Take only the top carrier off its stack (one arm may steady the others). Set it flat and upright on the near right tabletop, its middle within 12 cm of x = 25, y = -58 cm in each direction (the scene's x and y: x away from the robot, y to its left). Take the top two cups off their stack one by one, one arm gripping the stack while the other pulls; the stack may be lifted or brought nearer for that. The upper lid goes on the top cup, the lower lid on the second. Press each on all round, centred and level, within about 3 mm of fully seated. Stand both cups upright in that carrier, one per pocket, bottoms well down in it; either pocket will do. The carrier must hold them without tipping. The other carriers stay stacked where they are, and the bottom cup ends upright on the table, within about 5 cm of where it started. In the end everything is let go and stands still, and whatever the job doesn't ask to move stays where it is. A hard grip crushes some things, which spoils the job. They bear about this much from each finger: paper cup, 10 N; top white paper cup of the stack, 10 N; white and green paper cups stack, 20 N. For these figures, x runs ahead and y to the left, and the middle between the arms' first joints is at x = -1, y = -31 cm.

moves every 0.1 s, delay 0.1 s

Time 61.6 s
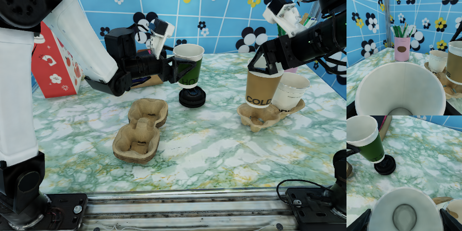C541 R556564368468569565590500544088 L511568390591501540540499409082

R505509495
R503509495
R503509495
R503510494
R502508495
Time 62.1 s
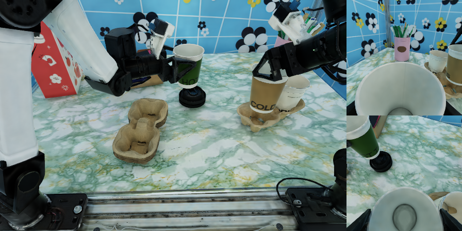C541 R559567367469569565590500543088 L511568390591501540540499409082

R500505496
R499503497
R498503498
R499503498
R499503497
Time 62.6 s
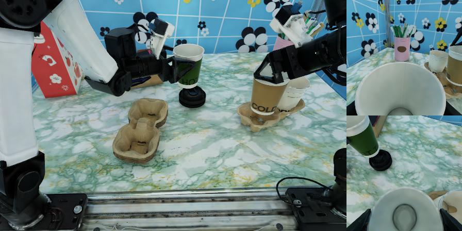C541 R559568366468569565590500544088 L511568390591501540540499409082

R499503498
hold
hold
hold
hold
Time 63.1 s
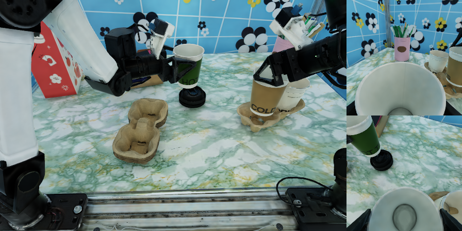C541 R559568366467567566589500545088 L511568390591501540541499409082

hold
hold
R500512500502501500500 L493499502500495500500
R499523501504501501500 L486497505500490500500
R500530502504501501500 L475495507500483500500
R500526505505501501500 L467489509502478500500
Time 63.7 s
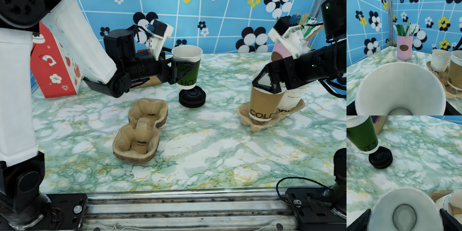C541 R559576364467568566589500545088 L508570390588503547547498412082

R499516508506501501500 L461486513502474499500
R499512508505501501500 L458485516503472499500
R499507507504501501500 L457487517502471499500
R500505506503501501500 L456487516502470499500
R500503505 L455488516502470499500
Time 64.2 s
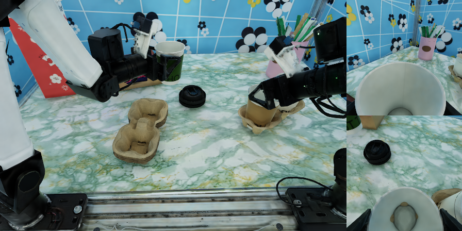C541 R559582366466563569589499545088 L493565393567503574574500433082

R500503503 L454490516501470499500
R500503501499501500506 L453493516501469500500
R501503500499501500506 L453496515500469500500
R501503499 L452500514499469500500
R501503499 L452502512499470500500
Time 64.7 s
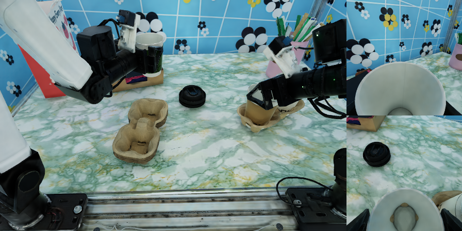C541 R559583366466563569589499545093 L480562398540501592592501460082

R502489495 L451503511499470500500
R505476491498501499500 L451502511499470499500
R493472499494500496491 L453501510499471499500
R479471511490498494491 L456501509500473499500
R474483515487498492495 L463501507500477499500
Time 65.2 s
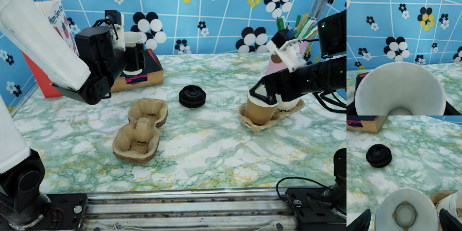C541 R556574367465565568588498548085 L465563401507502600600501493082

R474498517483500490500 L463501508500479499500
R477501518484502489500 L463503509500480499500
R474495522486501490500 L462505510500480499500
R472494525487501490500 L459509510499480500500
R472496524486501490500 L456510510500480500500
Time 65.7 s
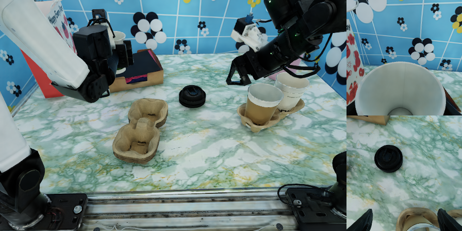C541 R542576376471581550585498552085 L451564403482502598598502518082

R472497521485500490500 L454509509501481499500
R473498519484500489500 L455511509501482499500
R474500517484500489500 L456513509502483499500
R475501515483499488500 L457514510502483499500
R478509511481499487500 L466524509502488499500
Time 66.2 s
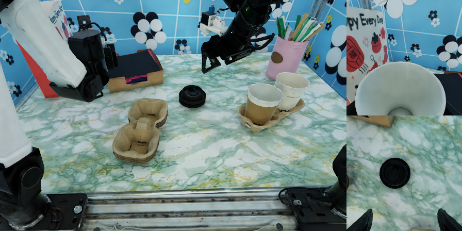C541 R526576389480592534583498555085 L432570407457503590590503543082

R480516508480499485500 L475531508503492498500
R488518501481500486500 L486530506503496498500
R492527496480500485500 L491530505504498498500
R495532494478501483500 L494527506506499498500
R498526494482501486500 L495519506506499498500
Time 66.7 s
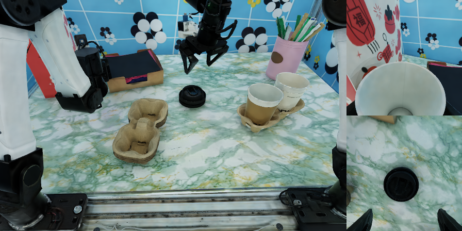C541 R518583395490598517582498557085 L426583408452504588588504548082

R500529491484500487500 L497510504505500498500
R505527485485500488500 L499499502504500499500
R502523490488500490500
R502520492490500491500 L499502501
R504519490492500492500 L499504501
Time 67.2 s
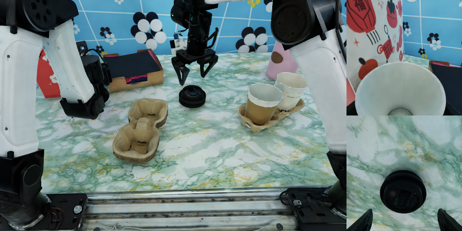C541 R515595395500600503582498557085 L426585409451502587587502549082

R505515490494500494500 L499504501
R505512491496500495500 L499504500
R505513491496500495500 L500500500
R505515491496500495500
R505515491497500495500
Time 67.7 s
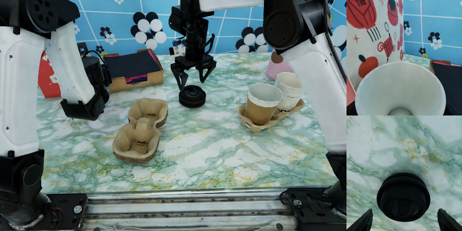C541 R516598395501600501582498557085 L425586409451502587587502549082

R505517491497500495500
R505516491497500495500
R504510493497500496500
R504506494497499496500
R504505493497499496500
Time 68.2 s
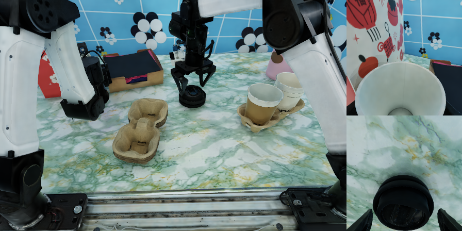C541 R516602394502600501582498556085 L425586409451502587587502549082

R504505492497499496500
R504505492497500496500
R504505492497500496500
R504505493497500497500
R504504495497500497500
R503502497
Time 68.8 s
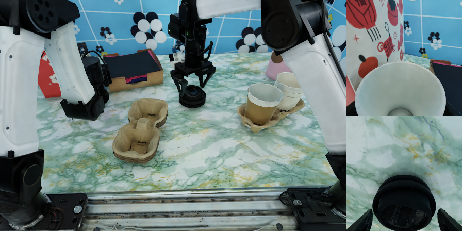C541 R516603393505600500582496557085 L425586409451502587587502549082

R502500498
hold
hold
hold
hold
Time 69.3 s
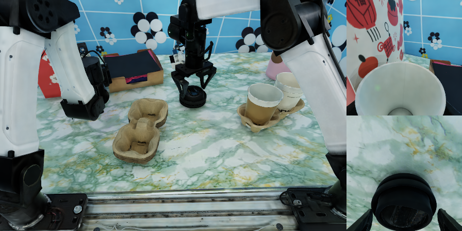C541 R517603392506600499582496557085 L425586409451502587587502549082

hold
hold
hold
R499500501500500501478 L500499500501500499514
R499500501500500501478 L500499500501500499508
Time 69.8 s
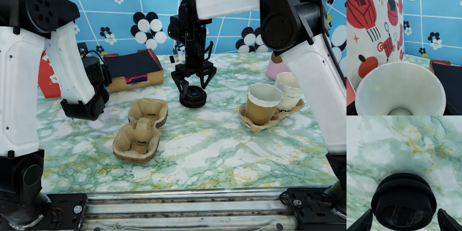C541 R517603392506600499582496557075 L425586409451502587587502549086

R499500501501500501488
R499500502501500501494
R499500502501500501495
R499500501500500501495
R500500500500500501505
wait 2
R500486501 L502500497497500499500
R501472500 L504500493494500497500
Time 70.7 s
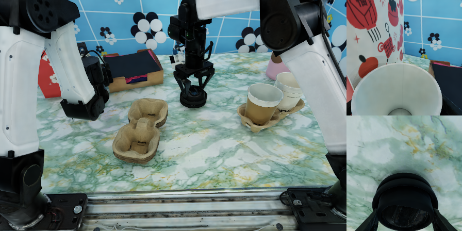C541 R517603392506600499582496557069 L425586409451502587587500549090

R502458501502500501500 L504501491491500497500
R505449499503500502500 L504503489488500497500
R509448496503500502500 L505510489485500498500
R513442494504500503500 L506517486482500498500
R516433496507500504500 L506520483481500498500
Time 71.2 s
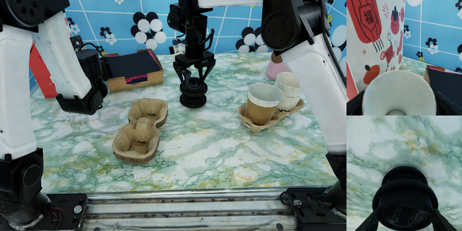C541 R517593392506600499582496557069 L427581408452505588588495548090

R518428497509500505500 L506520481480500499500
R514442497507499505500 L503520483483499500500
R522454494506500504500 L504519479482499500500
R532466491505501502500 L505519474481498500500
R542469488504501501500 L508516469481499500500
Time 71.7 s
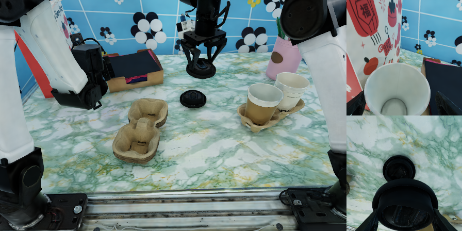C541 R524578391503600503583496555069 L430581404455516588588494547090

R545471489505502502500 L507514468482498500500
R543475492507502502500 L505517467481498500500
R543481491506501501500 L503520466480497501500
R529484496506500501500 L500520471481497502500
R529485497506500501500 L496522476484497504500
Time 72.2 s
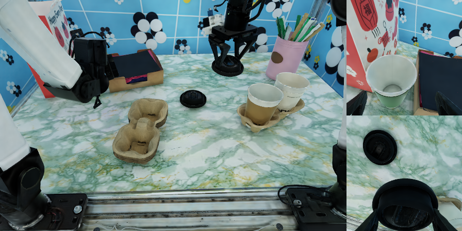C541 R543573386503600503587496550069 L436578397458525587589492545090

R533486495506500501500 L492523481485497505500
R541486491505500501500 L492521484487497505500
R532484494506500501500 L493517485489497505500
R532483495506500501500 L493515486490497505500
R533486493506500500500 L494513487491498505500
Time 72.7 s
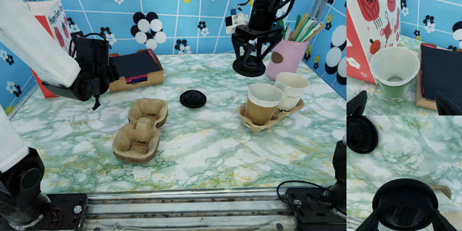C541 R556572384503600505588495546069 L435581395456530585588495547090

R540488490505500500500 L495510490492499504500
R532487493505500500500 L497509493494499503500
R532486493506500500500 L498507496495500503500
R531488493505499499500 L499506497497500502500
R533490490504499499500 L500504499
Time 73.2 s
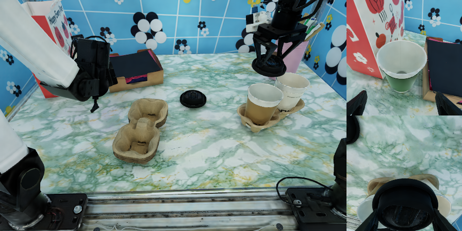C541 R571571381504600506590494543069 L434583392454534582587501549090

R532489492505500499500
R520490494505498499500
R515492495504498499500
R513493496504498499500
R514494496504499499500
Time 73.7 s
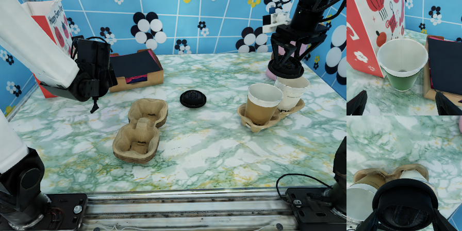C541 R578571379504600506591493542069 L434584392454534582587501549090

R514494496504499500500
R512492497505499500500
R510492497505499500500
R509492497505499500500
R509493497504499500500 L500498501
